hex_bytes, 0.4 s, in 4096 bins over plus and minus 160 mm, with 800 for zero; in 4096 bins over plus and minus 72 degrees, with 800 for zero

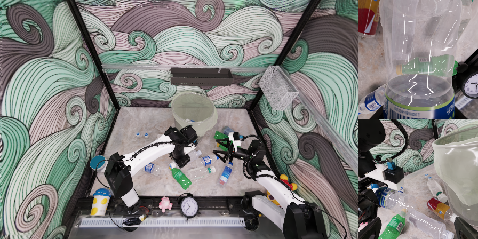R 214 675 385, -93 6 37, 37 27 89, 88. L 21 736 329, 9 99 3, 61 -3 -79, 62. Camera 913, 2 77 64, 100 -2 0

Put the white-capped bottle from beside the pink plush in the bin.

67580E90992B7809761038A97987937AC8A0AF0C91
